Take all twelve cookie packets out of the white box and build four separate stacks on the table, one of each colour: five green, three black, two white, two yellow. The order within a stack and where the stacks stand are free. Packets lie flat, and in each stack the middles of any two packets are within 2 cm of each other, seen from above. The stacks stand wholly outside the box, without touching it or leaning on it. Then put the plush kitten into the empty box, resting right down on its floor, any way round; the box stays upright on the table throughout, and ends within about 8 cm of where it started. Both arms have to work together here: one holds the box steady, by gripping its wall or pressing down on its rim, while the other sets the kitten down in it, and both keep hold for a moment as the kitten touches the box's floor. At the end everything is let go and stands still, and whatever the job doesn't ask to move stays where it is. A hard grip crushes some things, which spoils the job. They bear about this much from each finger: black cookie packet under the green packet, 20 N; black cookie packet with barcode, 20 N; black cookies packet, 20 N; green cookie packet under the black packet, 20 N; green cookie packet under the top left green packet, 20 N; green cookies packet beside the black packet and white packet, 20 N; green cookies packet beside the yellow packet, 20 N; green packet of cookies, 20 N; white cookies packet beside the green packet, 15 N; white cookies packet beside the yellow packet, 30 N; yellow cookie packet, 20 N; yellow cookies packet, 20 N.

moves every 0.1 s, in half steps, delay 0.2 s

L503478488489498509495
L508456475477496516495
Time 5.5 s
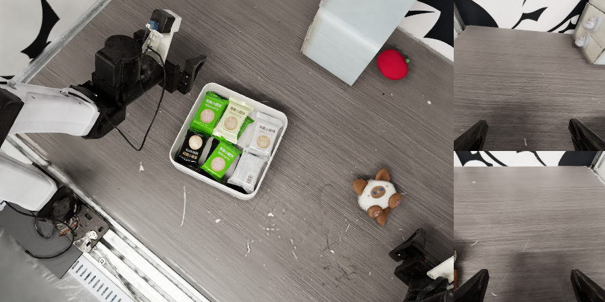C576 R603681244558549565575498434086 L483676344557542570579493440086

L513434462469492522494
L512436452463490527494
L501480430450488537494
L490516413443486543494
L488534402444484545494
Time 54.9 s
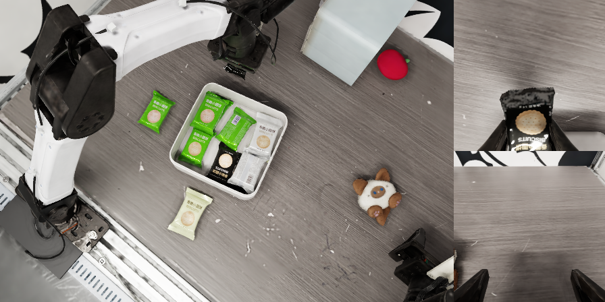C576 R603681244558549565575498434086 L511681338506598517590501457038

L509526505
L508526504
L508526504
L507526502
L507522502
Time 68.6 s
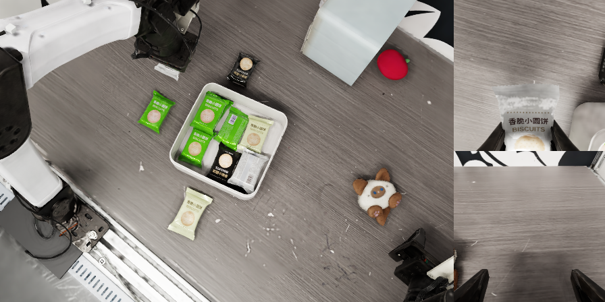C576 R603681244558549565575498434086 L478678339505598517591503459039

L512530506499504493500
L513522507501502492500
L512516506501502492500
L509514505501502492500
L508514504502502493500
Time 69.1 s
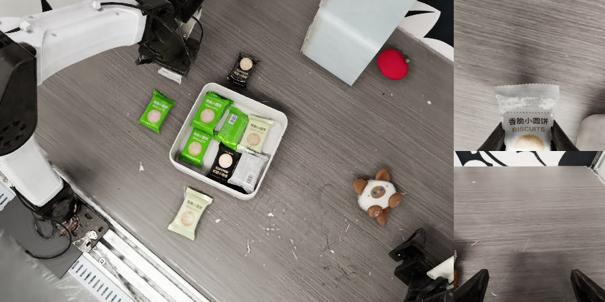C576 R603681244558549565575498434086 L478684339505598517591502458039

L507516502501502494500
L507512502501502494500
L508506504501502494500
L508502504501502494500
L507500502501502494500
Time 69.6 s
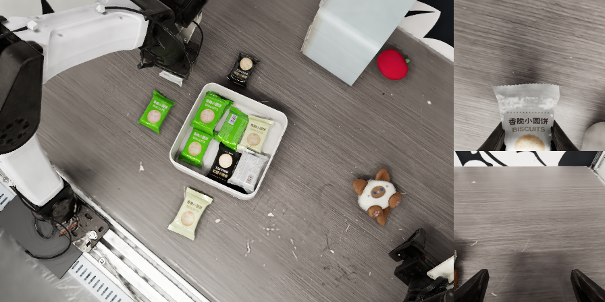C576 R603681244558549565575498434086 L478687339506598518591502458039

L506500501499502496500
L506500501499502496500
L506498501499502496500
L504498499
hold
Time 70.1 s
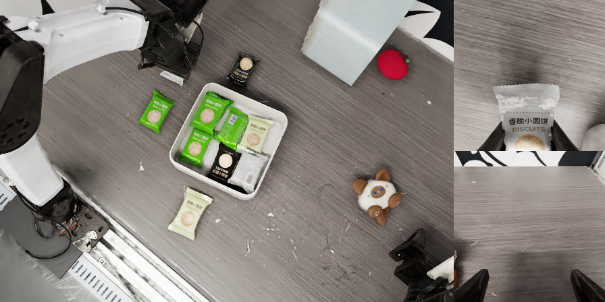C576 R603681244558549565575498434086 L479687339507598518591501458039

hold
hold
hold
hold
L501512502
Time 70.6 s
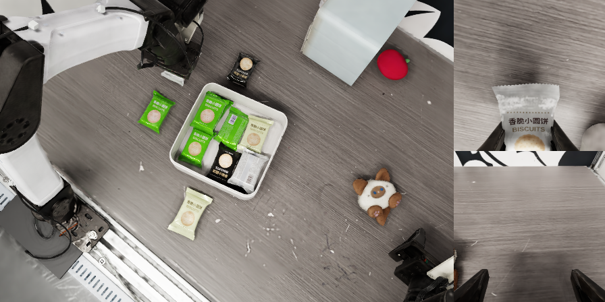C576 R603681244558549565575498434086 L479688339508598518591500457039

L501524502
L501522502500500500517
L501516502500500500517
L503508503500500500510
L501504502
L500504500
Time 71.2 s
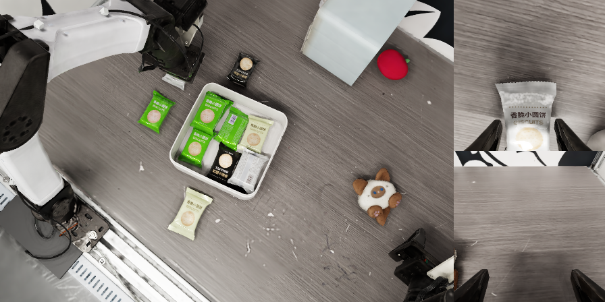C576 R603681244558549565575498434086 L479690339508598518590500457055

L500504500
L500470500
L500434500
L501396502
L501366502
L516370472503500497495
L529388441502500499495
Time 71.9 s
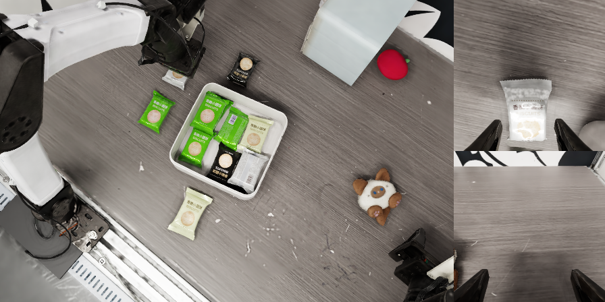C576 R603681244558549565575498434086 L480681341508598518590500457055

L538430416497498503494
L545460410497496503494
L536472427500492503494
L533474435503488500494
L536476436504486499494
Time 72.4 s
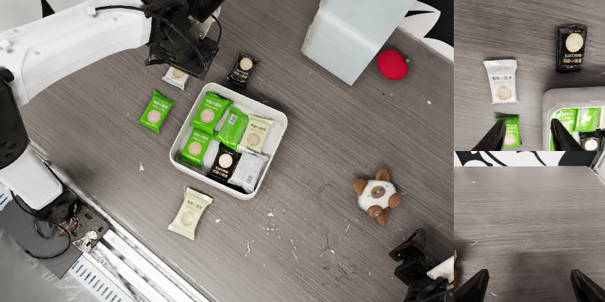C576 R603681244558549565575498434086 L489670328509598516589499454045

L534476440506488498494
L537478437506488498494
L537480437506488501494
L533480442506488501494
L538482442504488499494
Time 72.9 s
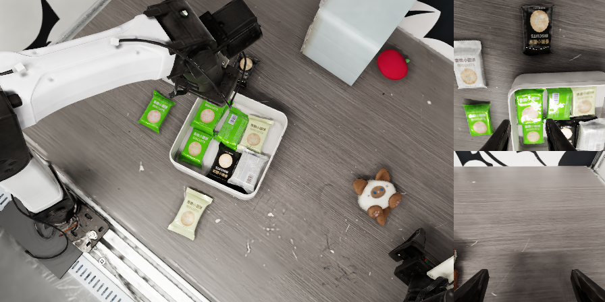C576 R603681244558549565575498434086 L498670315509598516589499455034

L543484442506486498494
L541486446506488501494
L543492442504488502494
L543496442504488502494
L539496446506488501494
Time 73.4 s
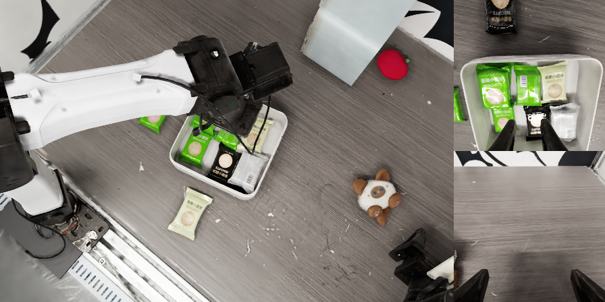C576 R603681244558549565575498434086 L508669301510598516590498456023

L537510447506488501494
L534520452506488501494
L531526459506488501494
L525514477507490499495
L518514493507490497500
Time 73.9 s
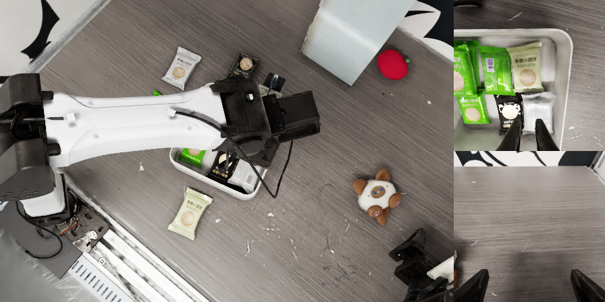C576 R603681244558549565575498434086 L515674289507599515590500457012

L514514504507492497500
L509520505507494497500
L501528504506494501500
L497528503504496502500
L500522503506496501500
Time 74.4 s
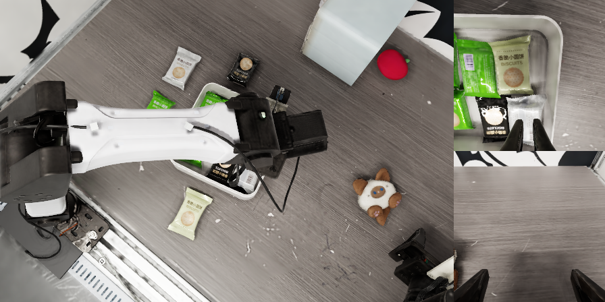C576 R603681244558549565575498434086 L517679288508598516591499459009

L501518502506496501500
L500518503506496501500
L498520501506496501500
L497516500504496502500
L498508501504496502500
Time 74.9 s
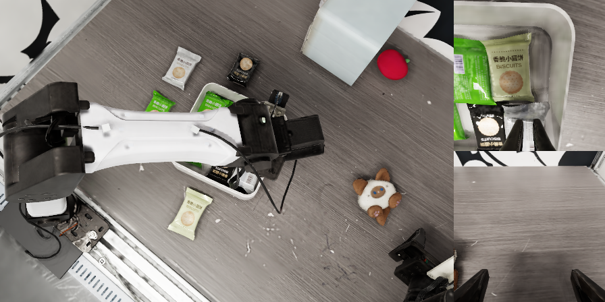C576 R603681244558549565575498434086 L518683288509598516592498460009

L498504501505496503500
L496502501504498502500
L496500501504498502500
L496500501504498502500
L496500501
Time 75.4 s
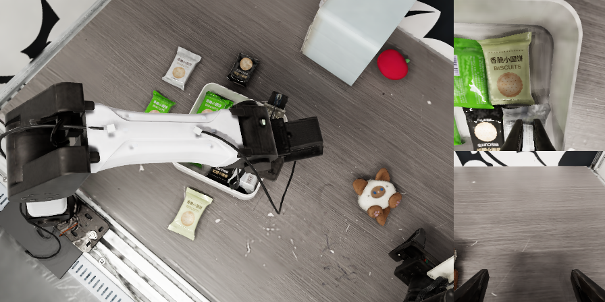C576 R603681244558549565575498434086 L518684288509598516592498460009

L496500501
L496500501
L496500498
L496500498
L496502498
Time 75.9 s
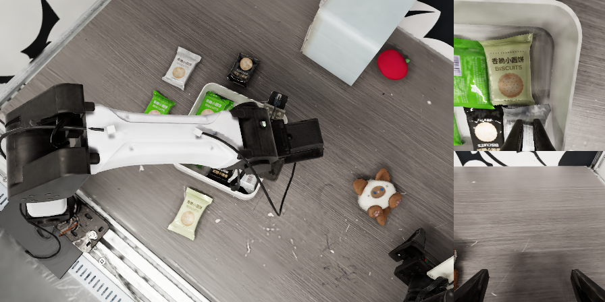C576 R603681244558549565575498434086 L518684288509598518592499461009

L496502498
L496502498
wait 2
L490502503
L481504508
L474502513
L473496514
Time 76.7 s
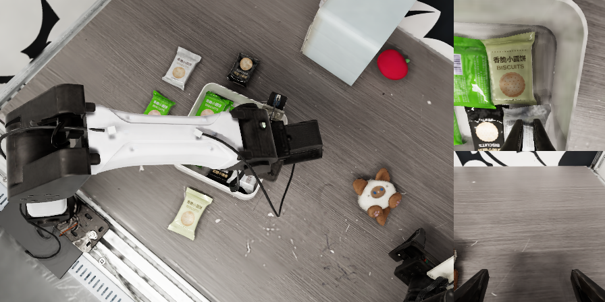C576 R603681244558549565575498434086 L517685288507598518592500461009

L467498516
L465498518
L476496512
L488494507
L500464500
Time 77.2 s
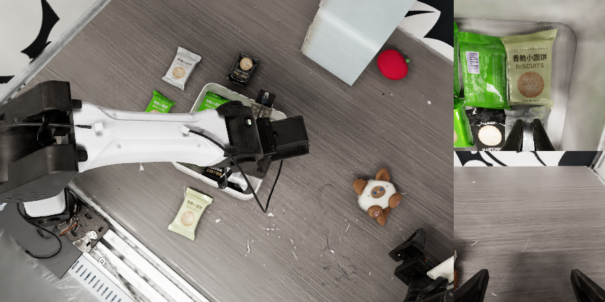C576 R603681244558549565575498434086 L512686290507598519593501462009

L507438497
L503438497499504498540
L501444502499502496540
L498462504501502494530
L503468503501502494509
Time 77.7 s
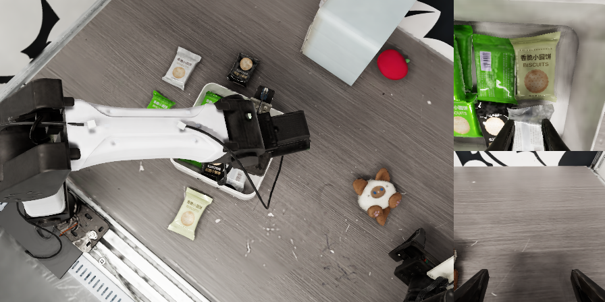C576 R603681244558549565575498434086 L510681290504598518593503462050

L511470504501502492505
L512470506501502492500
L515470506501502489500
L515470506501502489500
L515472503501502489500
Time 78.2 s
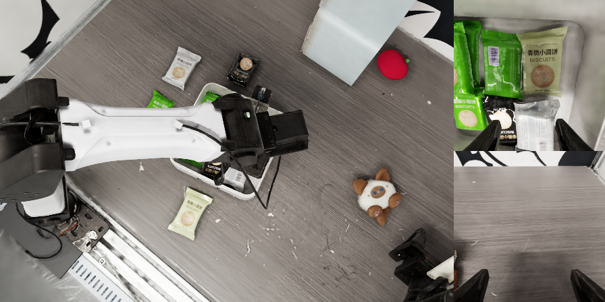C576 R603681244558549565575498434086 L509681290503598518592504462057

L515480503501502492500
L510490502
L503500500
hold
hold
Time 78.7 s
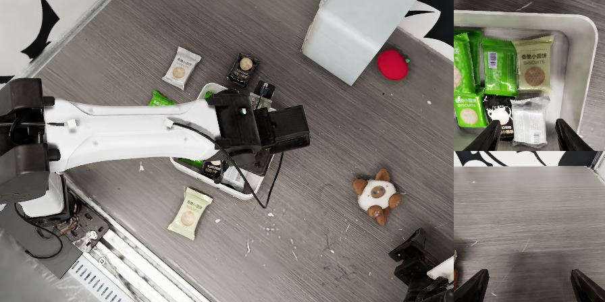C576 R603681244558549565575498434086 L511677290508598519592500461057

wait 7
L497504500
L497504500
hold
hold
hold
hold
L498490494
L496478488
L492480481
L491480476
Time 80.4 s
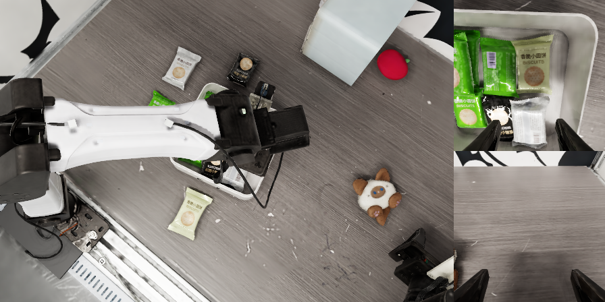C576 R603681244558549565575498434086 L511677290507598518592500461057

L493482475
L490488475
L487494477
L487496477
L488494479
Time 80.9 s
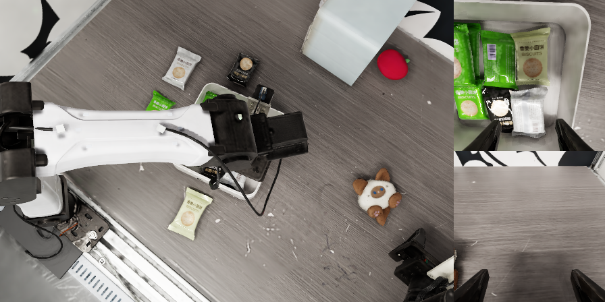C576 R603681244558549565575498434086 L510675287508598518592500460057

L490494485
L492494491
L493494495
L493494495
L495494494
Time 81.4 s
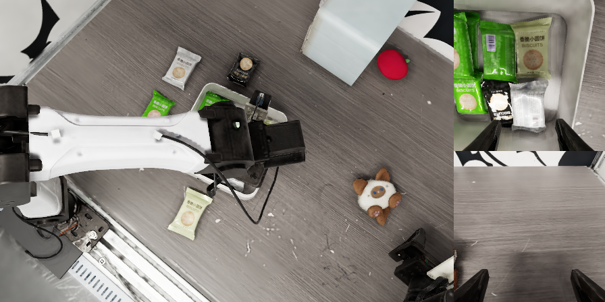C576 R603681244558549565575498434086 L509675285508598518592500461057

L495494494
L496494495
L496494498
L498496501
hold
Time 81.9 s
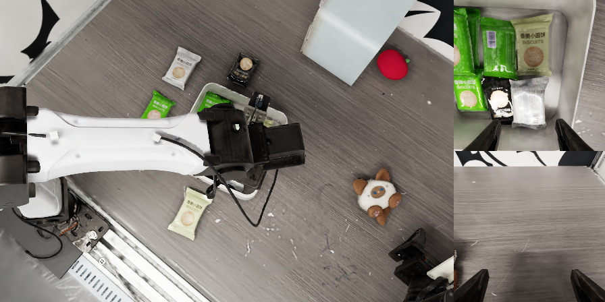C576 R603681244558549565575498434086 L509675284507598518592500461057

hold
hold
hold
L503520500
L504540499
